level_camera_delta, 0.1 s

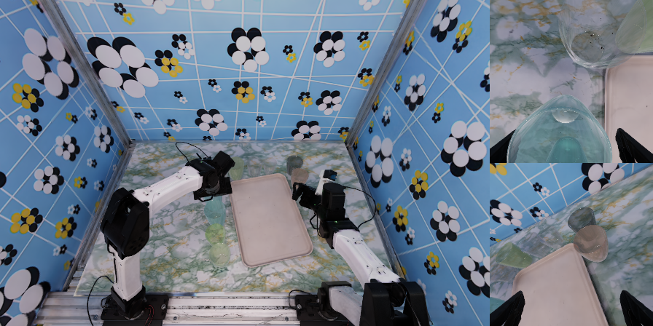R 220 721 464, -17 47 86, 89 45 -7, 91. L -130 770 490, -7 93 36, 98 -1 21, 91. Camera 876, -1 77 64, 100 1 0

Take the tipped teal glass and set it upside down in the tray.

R461479491496486528500 L495507501500500501500
